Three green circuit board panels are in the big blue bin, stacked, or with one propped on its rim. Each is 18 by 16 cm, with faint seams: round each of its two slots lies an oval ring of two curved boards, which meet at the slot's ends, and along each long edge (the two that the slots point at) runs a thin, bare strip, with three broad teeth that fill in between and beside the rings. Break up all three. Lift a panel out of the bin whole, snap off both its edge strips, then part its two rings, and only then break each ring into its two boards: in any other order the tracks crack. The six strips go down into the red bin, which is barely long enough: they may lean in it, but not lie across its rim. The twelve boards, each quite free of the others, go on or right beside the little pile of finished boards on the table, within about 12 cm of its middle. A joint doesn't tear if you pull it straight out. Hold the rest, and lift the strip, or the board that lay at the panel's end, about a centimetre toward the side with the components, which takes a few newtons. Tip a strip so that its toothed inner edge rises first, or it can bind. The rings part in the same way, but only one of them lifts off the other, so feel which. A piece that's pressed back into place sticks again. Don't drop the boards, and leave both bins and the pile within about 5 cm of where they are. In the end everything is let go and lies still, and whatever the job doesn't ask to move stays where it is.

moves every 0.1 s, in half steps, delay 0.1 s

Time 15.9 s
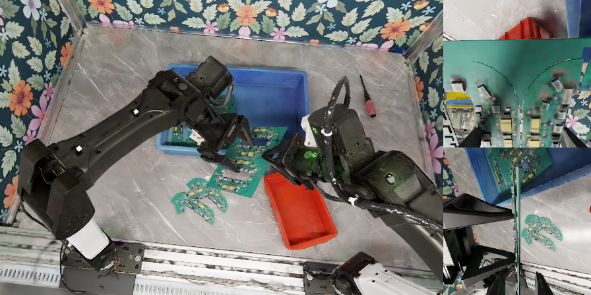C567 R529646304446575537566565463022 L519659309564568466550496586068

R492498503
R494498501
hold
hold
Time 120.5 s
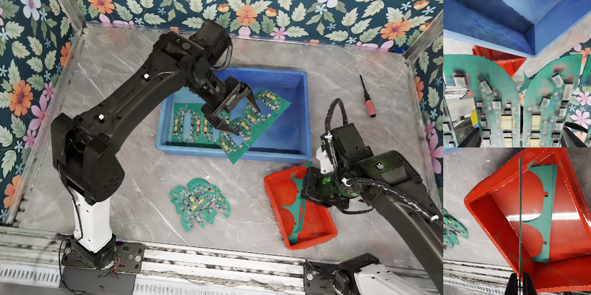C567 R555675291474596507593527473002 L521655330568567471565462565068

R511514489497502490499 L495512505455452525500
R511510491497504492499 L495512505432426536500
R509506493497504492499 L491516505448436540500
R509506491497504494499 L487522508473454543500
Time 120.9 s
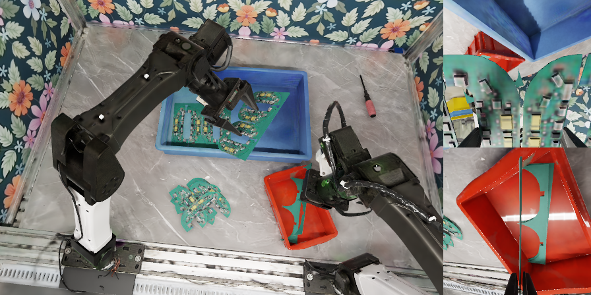C567 R555676290475597507593526474002 L521655331568568472549486586068

R509506491497504494499 L487520508492476535500
R509506491495504495499 L487522506497486527500
R507506493495504495499 L484524504498490520500
R505504493498502496499 L484522504498494516500
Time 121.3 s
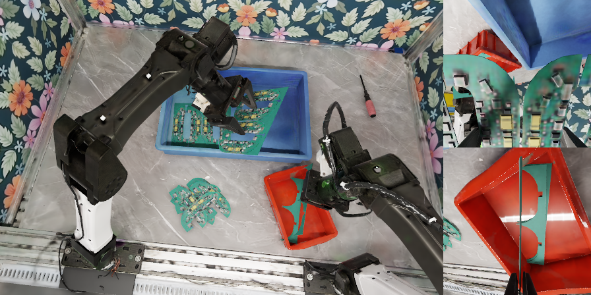C567 R556677290477597508593525474002 L521655332564573475543493590068

R504504496 L488520503500496514500
R504502496 L488518501500496514500
R502500496 L490514503501498510500
L494506501501498506500
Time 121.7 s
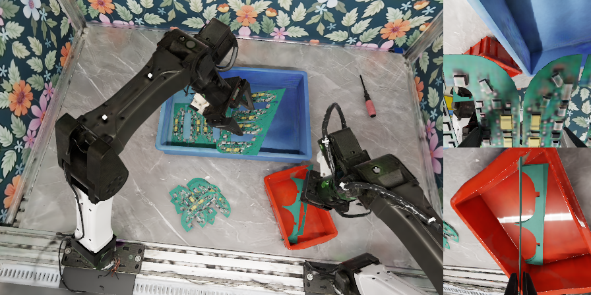C567 R556677290478597507593524473002 L520658332560576476541496591068

hold
hold
hold
hold
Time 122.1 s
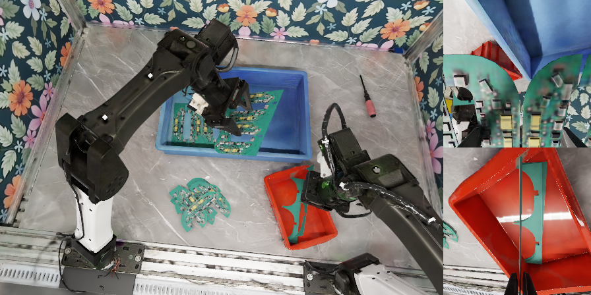C567 R556677290478597507593523473002 L519658332559577476541497591068

hold
R500510500
R498520500
R498538500
R495550507
R491558511
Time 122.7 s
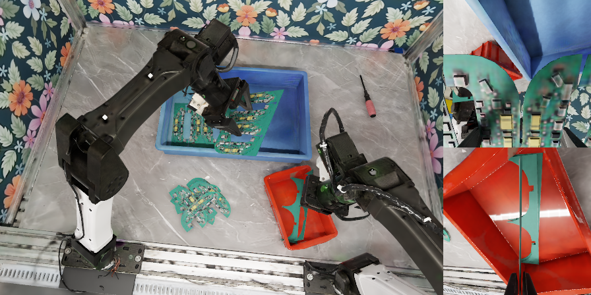C567 R557682287479598504594521472002 L519658332559577476541497591068

R488562518504500504499
R484556522506500503499
R483552524506500503499
R481538526509500505499
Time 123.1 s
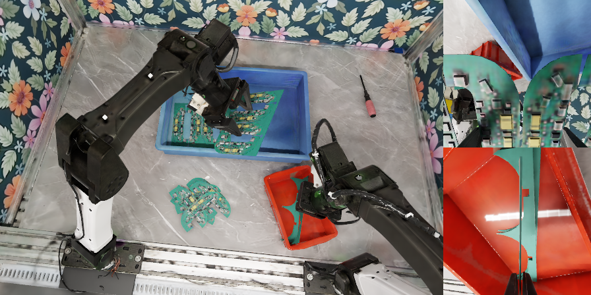C567 R556692287479598503594521473002 L519658332559577476541497591068

R483530524508502503499
R486518522506502503499
R490510517
R494506515504502502517
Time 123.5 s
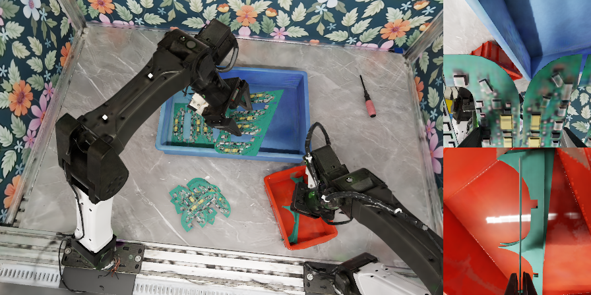C567 R555695288478597505594522473002 L519658332559577476541497591068

R495504511502502502517
R497506508502500502513
R499504506
R498504504
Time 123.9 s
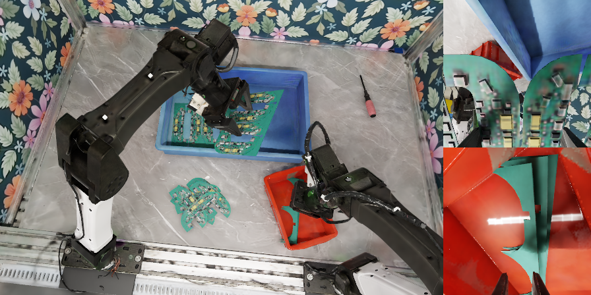C567 R554696289478597506593523473017 L519658332559577476541497591068

hold
R506488499
R512476497
R518444496
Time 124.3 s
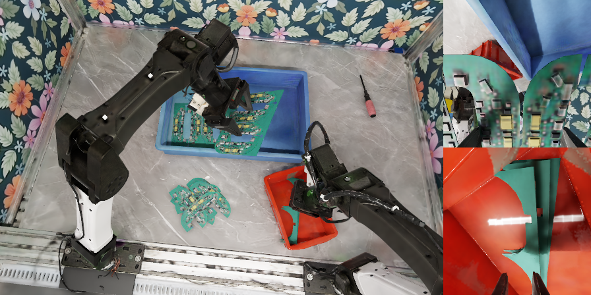C567 R554696289478597506593523473017 L519658332560577476541497591068

R524414499502500504500
R510390519510502513522
R495386527513502523522
R474392535514502535512
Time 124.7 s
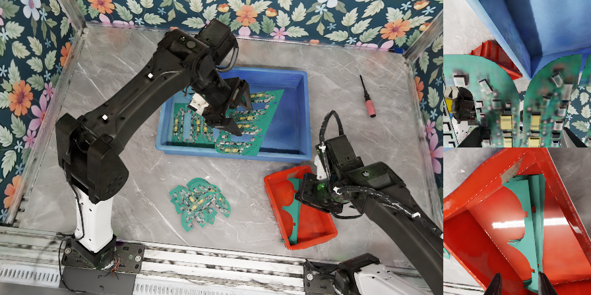C567 R557682294474596512591528470039 L519658332560577476541497591068

R459396545517502542500
R450394554520504548500
R443388563524504550500
R440384570524508552500
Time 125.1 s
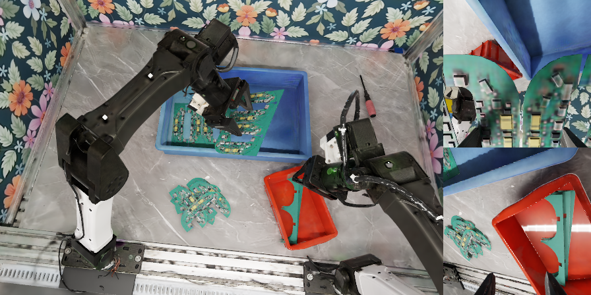C567 R552669301457588521583547471039 L519658332560577476541497591068

R439382578526508553500
R439378584524508548500
R440374588523508544500
R438372590518504532500
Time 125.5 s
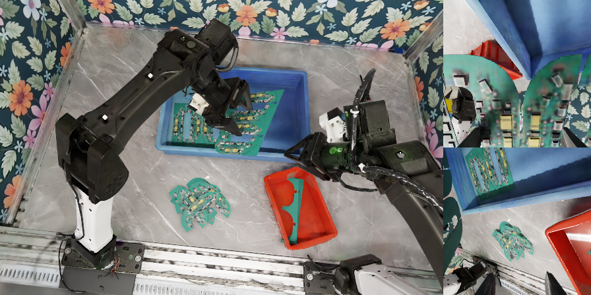C567 R544655313442575532570566472039 L519658332560577476541497591068

R438374586513502521500
R438410570510500513500
R441450549505498509500
R457494527
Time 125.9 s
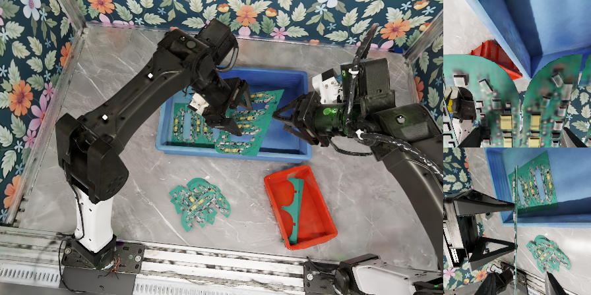C567 R534641325436568536564573475039 L519658332560577476541497591068

R463508527
R469502528506502503500
R473502525508502503500
R486508514502502500483
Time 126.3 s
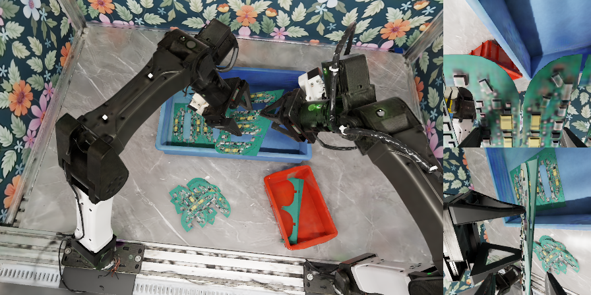C567 R530644327436569534564572473039 L519658332560577476541497591068

R494512501496502498483
R498506498498502498490
hold
hold
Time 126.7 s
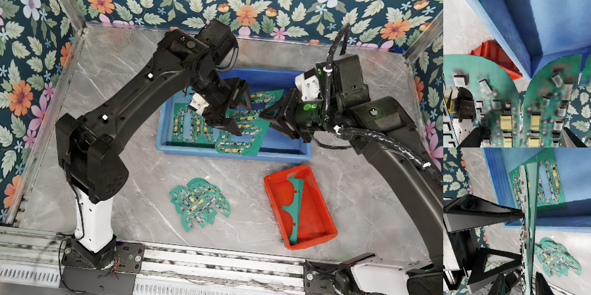C567 R529646328437570534564571471022 L519658332560577476541497591068

hold
R498498498500498500478
R498498498500498500478
R498496498502498502492
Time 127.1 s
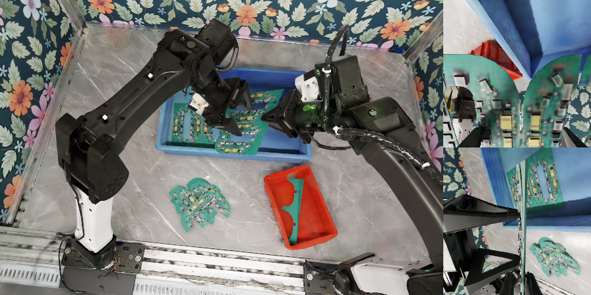C567 R530647327438571534564570470002 L519658332560577476541497591068

R496492500
R496492500
R496492500
R494490501
R490488503505498505499
R486482504505498509499
R483478506508498513499
R481472506508498515499
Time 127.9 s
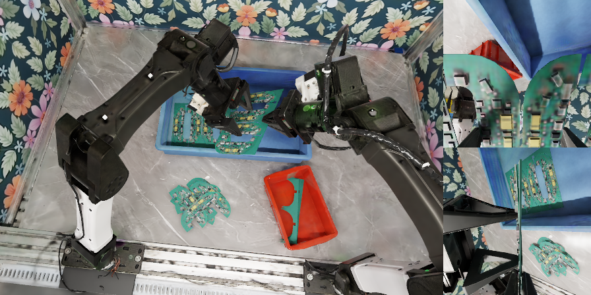C567 R529647328438571534564571470002 L519658332560577476541497591068

R479464507510496517499
R480460504512496517499
R480458504512494519499 L504500498
R482458504514494516499 L504500498
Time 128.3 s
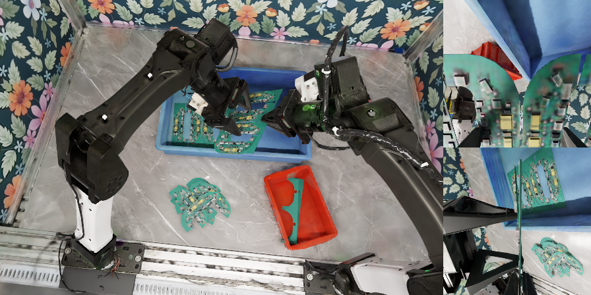C567 R529647328437569534562572469002 L519658332559577476540497591068

R482460504514494514499 L504500498
R492472501509498509499
R498478498505500505499 L496502504
R500484498 L495502505
